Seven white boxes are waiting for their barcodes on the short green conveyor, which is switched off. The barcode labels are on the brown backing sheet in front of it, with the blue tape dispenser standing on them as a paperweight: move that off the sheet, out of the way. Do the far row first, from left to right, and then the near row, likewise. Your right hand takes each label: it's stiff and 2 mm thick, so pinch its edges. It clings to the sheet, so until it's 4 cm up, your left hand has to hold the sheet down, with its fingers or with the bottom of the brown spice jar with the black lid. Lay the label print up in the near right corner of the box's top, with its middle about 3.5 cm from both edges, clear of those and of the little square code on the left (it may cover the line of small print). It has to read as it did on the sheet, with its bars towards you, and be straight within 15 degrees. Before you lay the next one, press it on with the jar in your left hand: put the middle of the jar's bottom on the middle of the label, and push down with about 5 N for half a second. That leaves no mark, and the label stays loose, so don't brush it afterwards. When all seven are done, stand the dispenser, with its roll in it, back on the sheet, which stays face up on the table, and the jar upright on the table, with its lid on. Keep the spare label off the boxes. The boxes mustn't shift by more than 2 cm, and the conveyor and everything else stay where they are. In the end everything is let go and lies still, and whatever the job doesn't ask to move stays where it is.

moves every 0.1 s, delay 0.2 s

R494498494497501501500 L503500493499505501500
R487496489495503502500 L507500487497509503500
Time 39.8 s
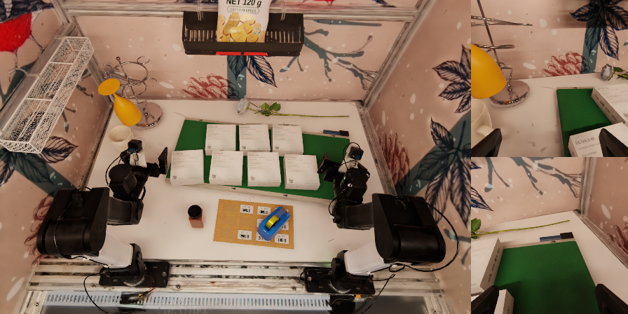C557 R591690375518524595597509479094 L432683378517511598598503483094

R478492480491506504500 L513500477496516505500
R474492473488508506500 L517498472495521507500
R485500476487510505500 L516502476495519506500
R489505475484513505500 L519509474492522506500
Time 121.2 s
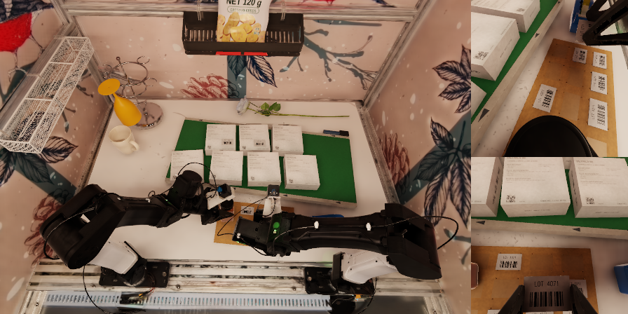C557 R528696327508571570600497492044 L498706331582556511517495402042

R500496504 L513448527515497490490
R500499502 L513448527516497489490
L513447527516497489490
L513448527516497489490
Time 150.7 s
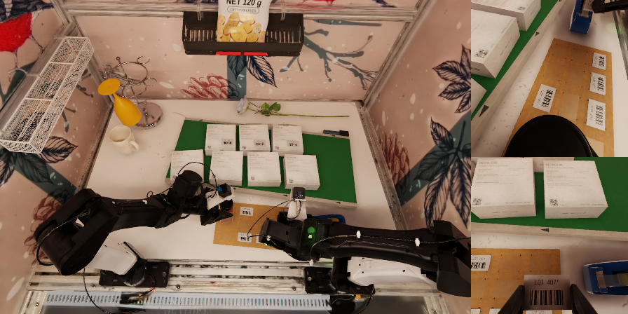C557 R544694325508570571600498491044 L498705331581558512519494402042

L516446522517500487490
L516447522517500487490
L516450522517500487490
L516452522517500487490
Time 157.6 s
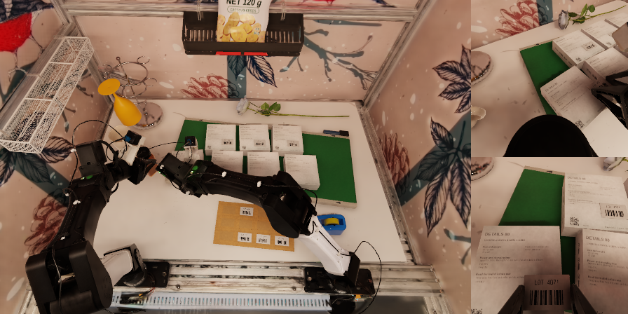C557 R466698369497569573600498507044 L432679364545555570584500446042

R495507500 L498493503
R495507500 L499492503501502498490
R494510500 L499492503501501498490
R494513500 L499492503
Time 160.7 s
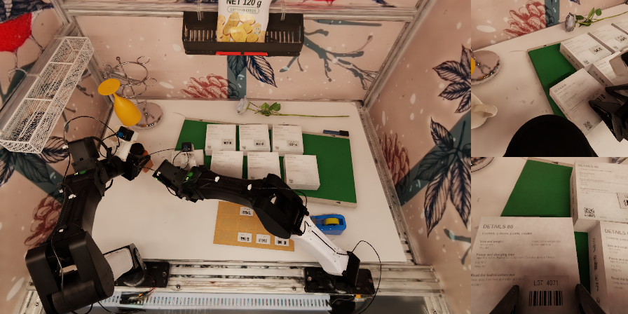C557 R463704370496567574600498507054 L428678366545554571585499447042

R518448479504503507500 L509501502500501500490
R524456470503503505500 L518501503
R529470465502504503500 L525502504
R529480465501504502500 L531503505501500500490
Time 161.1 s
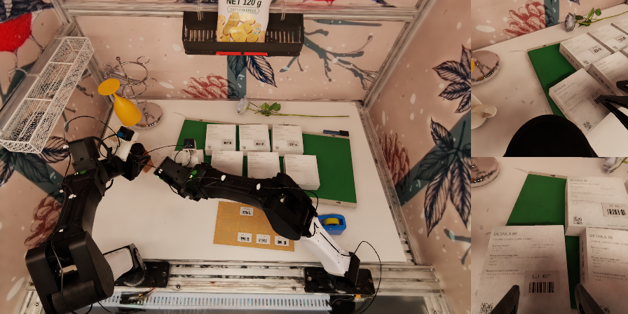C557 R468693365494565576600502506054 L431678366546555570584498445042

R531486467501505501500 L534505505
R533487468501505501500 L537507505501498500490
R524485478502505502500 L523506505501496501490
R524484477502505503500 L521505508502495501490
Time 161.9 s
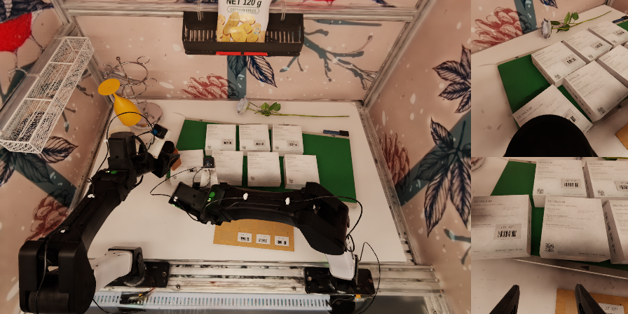C557 R484692345498567574600500503054 L456678368552554566579499438042

R528489476502505501500 L512513509501494501490
R536491469501505500500 L519515509501495501490
R526489477502504500500 L514513506501496501490
R527490477502505501500 L505514506502495500490
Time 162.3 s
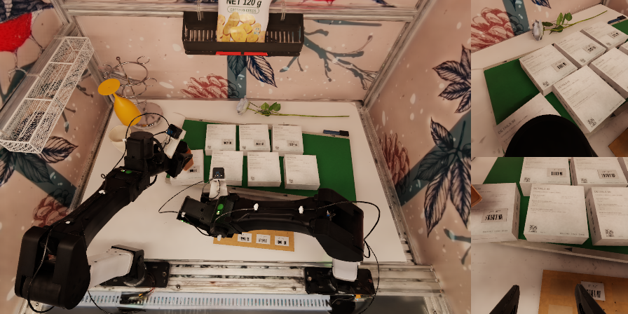C557 R491692336499567574600500501054 L464681369552555565578499438042

R530492477502506500500 L498515506503495500490
R537495470502505499500 L498520505502495500490
R529492478502504499500 L498517504502496501490
R527498480502505500500 L498514503503496501490
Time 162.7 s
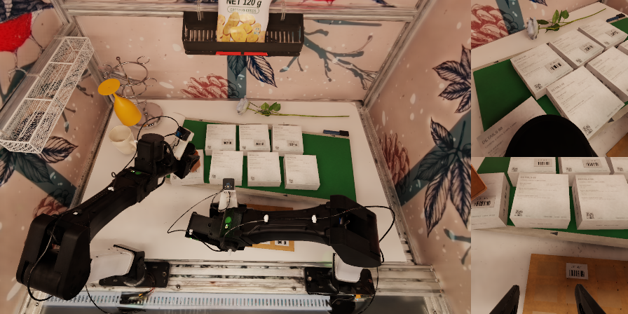C557 R498692328501568573600500499054 L467685370552556565579498439042

R527506480502506500500 L498512503504497500490
R531514475502506499500 L497514503503497500490
R525522478501505498500 L496514502502497501490
R518525487502505500500 L496510502502497501490
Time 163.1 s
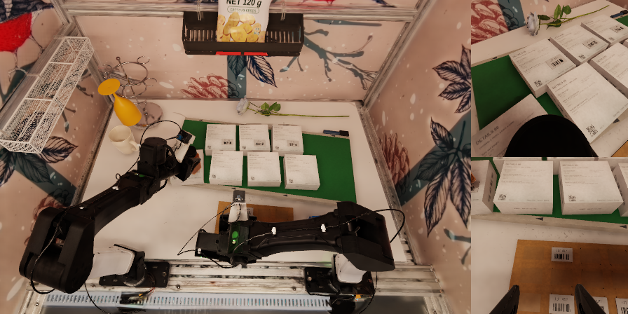C557 R505696320503569573600499497054 L467689370551555566579499439042

R511526494502506500500 L496506502503497500490
R507527495501504500500 L496506502503497500490
R503524496501503500500 L496508501502497501490
R502519497 L496508501
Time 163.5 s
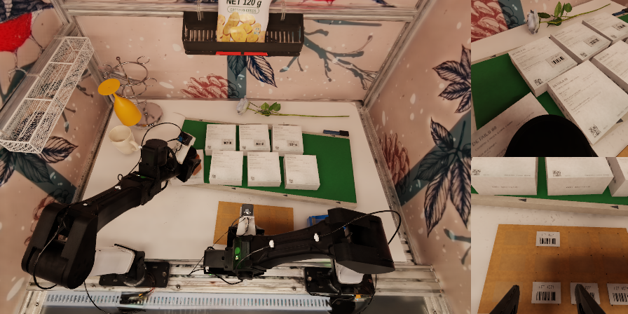C557 R510704316506568573600498493054 L467690370551555566579499439042

R500516497 L496508500
R501514497501502499500 L496508500
R502512497 L496508500
R503510498 L496508500
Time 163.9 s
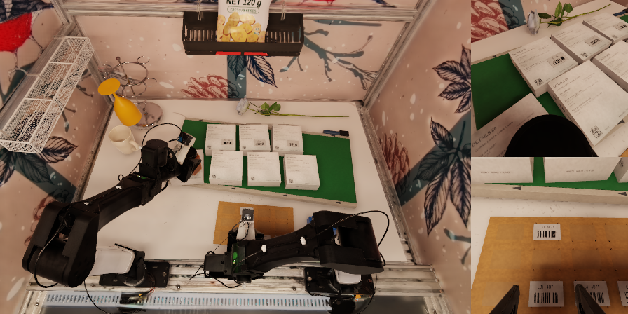C557 R509710316506568573600500491054 L467690371551554566580499439042

R503507498 L496508500
R504504498 L496509500
R505503498 L496511499
R505502498500500497500 L497511499
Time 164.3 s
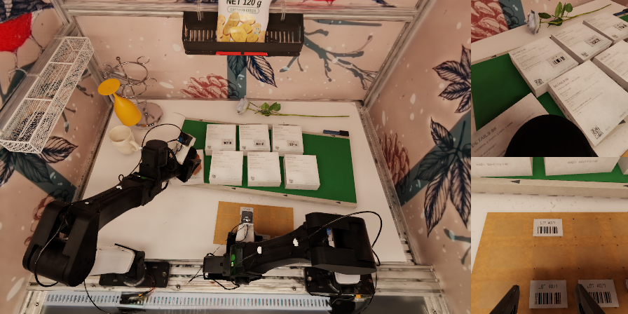C557 R509712315506568573600501490054 L467691371551554567580499440042

R505502499500500497500 L497509500
R505502499500500497500 L498508500
R505502499500500497500 L498508500
R505501499500500497500 L497508500
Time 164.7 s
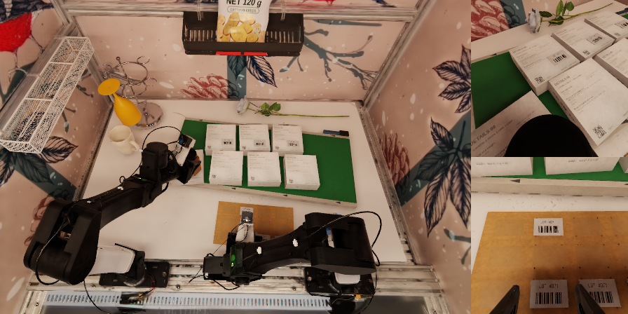C557 R509712315506568573600501490054 L467692371551554567580500440042

R504500499 L497508499
R503500500 L497508499
R502500500 L497508498
L497508499
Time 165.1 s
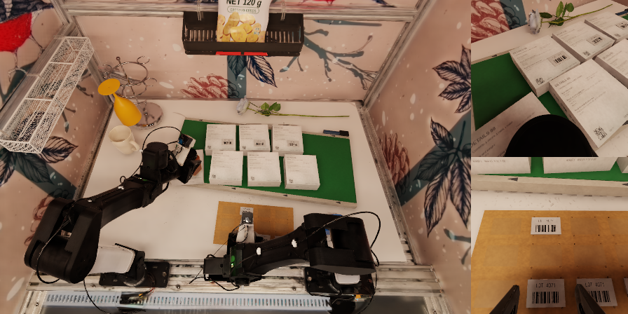C557 R510713315508568573600499490054 L467692371551553568580500440042

L497507498
L498507498
L498508498
R498506498 L498507498
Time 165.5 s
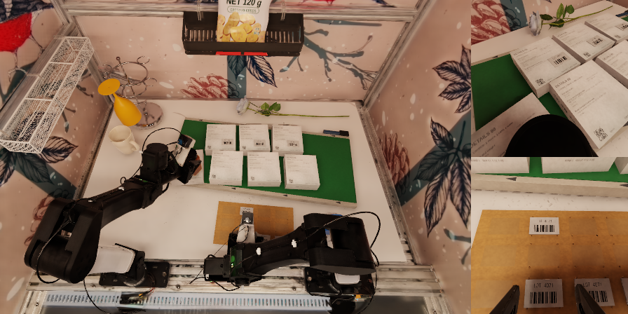C557 R510713315508568573600498490054 L467692371551552569580500440042

R496511495 L497507498
R496515495 L499494503501500500490
R495513497 L501484506505500498490
R494509499500500503500 L502477509507500498490
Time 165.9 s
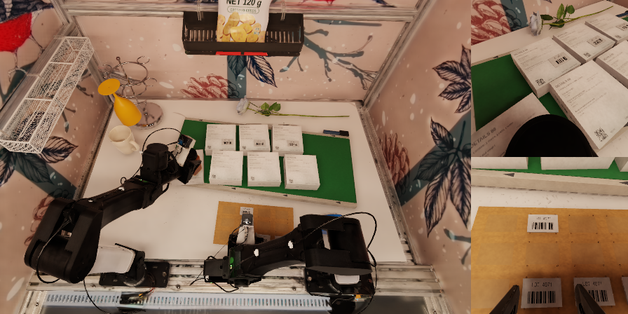C557 R511715314510568573599495491054 L467692371550552569580501441042

R495506500500500503500 L503470510509500497490
R495505500500500503500 L503465512511500497490
R496504500 L504461513512500496490
R496503500 L504458514513501496490
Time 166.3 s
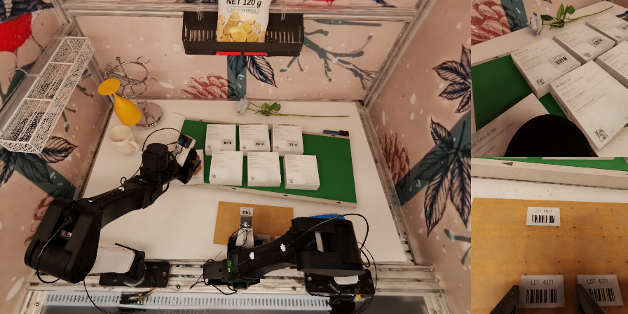C557 R510718314510568573599496491054 L467692371550552569580501441042

R496503500 L504456514514501496490
R496502500 L505454513514501495490
R497502500 L505454512514501495490
R497502500 L505455512513501495490
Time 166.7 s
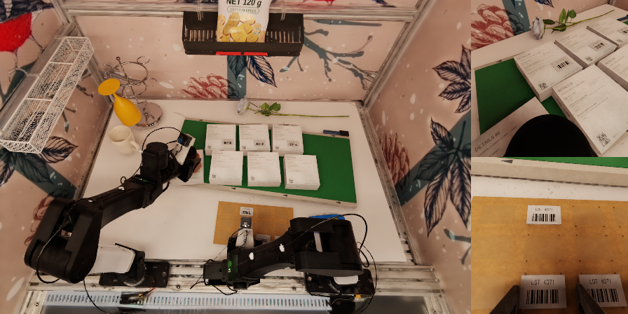C557 R510718314509568573600496491054 L467690373550550571581502441042

R497504500 L504455511513501496490
R497505500 L504456510512501496490
R498504500 L504459509511501496490
R499502500 L504462508510501496490
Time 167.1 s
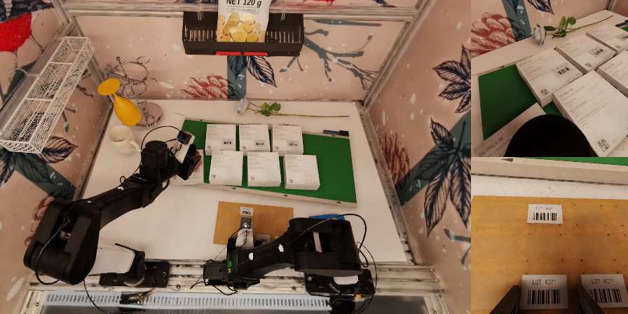C557 R510719314509568573600497491054 L467687373550547572581503442042

R499502500 L503465508509501497490
R499502500 L503467507509501497490
R499502500 L503467507509501497490
L503467507509501497490
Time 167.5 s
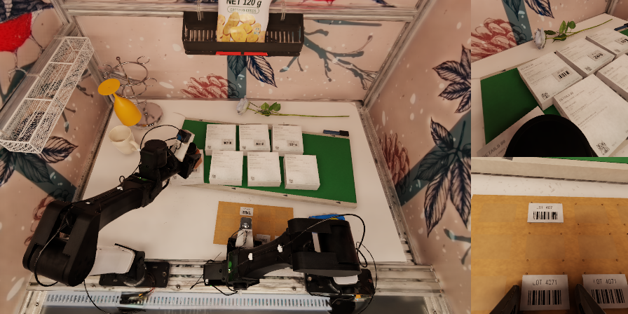C557 R510719314508568573600498491054 L468686374551546573581504442042

L503471506508501497490
L502481503505501498490
L501494500
L501500499
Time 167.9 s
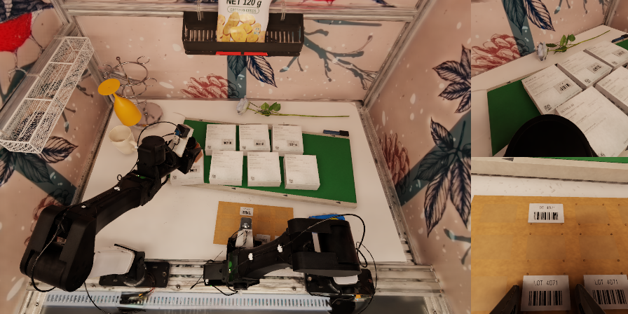C557 R509720314508568573600498491054 L468678376552539576581506442042

L502501499
L501501499
hold
hold
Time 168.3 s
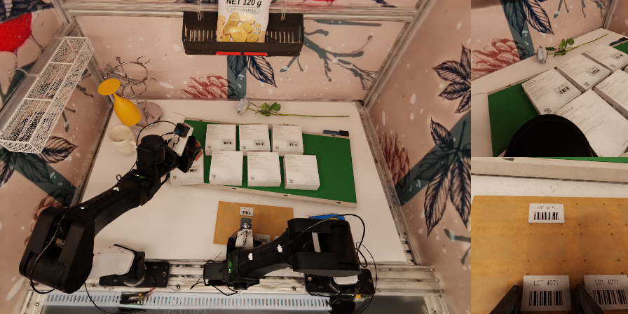C557 R509720314508567573600499491054 L468677376552539576581506441042

hold
L508502490499505501490
L515503480498510502490
L521503468497515503490
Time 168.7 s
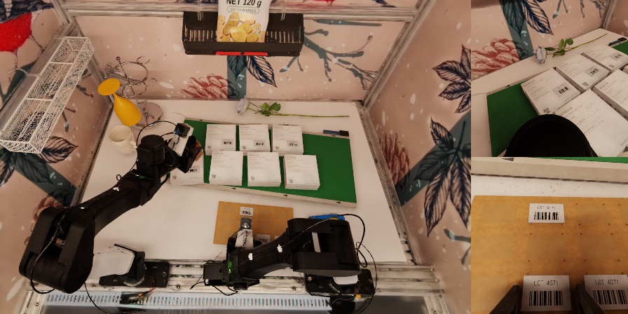C557 R509720314508567573600499491054 L469677376553539575580506441042

L526506460495519504490
L523511461494518505490
L523517459492519506490
L524520457491521507490
